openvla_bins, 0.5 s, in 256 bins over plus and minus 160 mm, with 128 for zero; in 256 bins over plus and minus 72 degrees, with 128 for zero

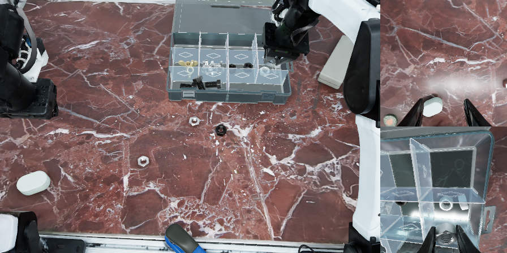R 200 -164 852, -16 38 91, 98 13 12, 23. L -291 -30 684, 2 27 96, 100 4 -3, 49. Camera 708, 0 -53 -85

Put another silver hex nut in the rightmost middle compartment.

127 139 144 128 128 128 32 128 128 128 128 128 128 134
